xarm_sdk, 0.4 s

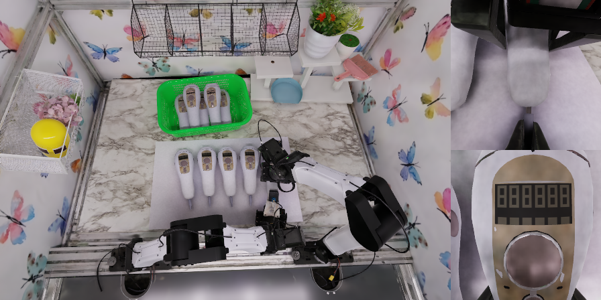R 274 -163 32, 26 -2 -96, -12 -99 -1, 53. L 167 -148 19, 81 -20 -54, -17 -98 10, 9. Camera -39 40 894, 44 -3 -90, -3 -100 2
right.set_servo_cartesian([273.7, -162.9, 32.1, -179.4, -15.3, -7.1])
right.set_gripper_position(471)
left.set_servo_cartesian([166.8, -148.4, 18.7, 169.2, -56.4, -0.9])
left.set_gripper_position(81)

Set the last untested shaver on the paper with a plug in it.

right.set_servo_cartesian([251.0, -159.9, 30.7, -179.3, -8.2, -6.7])
right.set_gripper_position(109)
left.set_servo_cartesian([189.8, -147.1, 24.6, 162.5, -59.8, 7.4])
left.set_gripper_position(0)
